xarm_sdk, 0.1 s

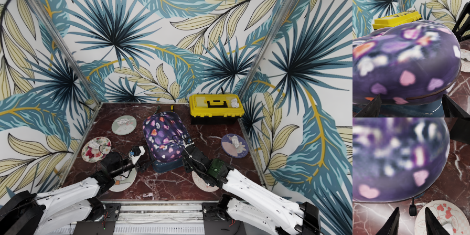R 217 -134 155, 59 22 -78, 35 -94 0, 36. L 239 68 139, 54 -81 -22, -84 -53 -9, 81. Camera -38 -61 799, 62 -2 -78, -1 -100 1
right.set_servo_cartesian([216.7, -134.3, 154.9, 179.7, -38.9, 20.7])
right.set_gripper_position(330)
left.set_servo_cartesian([239.4, 68.1, 138.6, -158.3, -76.0, -78.8])
left.set_gripper_position(735)

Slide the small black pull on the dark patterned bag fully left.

right.set_gripper_position(0)
left.set_gripper_position(722)
